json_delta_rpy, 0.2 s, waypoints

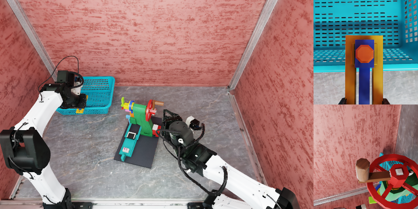R 305 -106 282, 93 28 -23, -26 5 -97, 36. L 449 312 177, 46 2 -89, 1 -100 -1, 32. Camera -123 -66 882, 63 -1 -78, 0 -100 1

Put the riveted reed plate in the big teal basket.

{"right": {"position": {"x": 0.0, "y": 0.0, "z": -0.1}, "rotation": {"roll": 0.0, "pitch": 0.1, "yaw": 0.0}, "grip": 0.38}, "left": {"position": {"x": 32.1, "y": 10.5, "z": 1.5}, "rotation": {"roll": -0.6, "pitch": -0.2, "yaw": 0.6}, "grip": 0.28}}
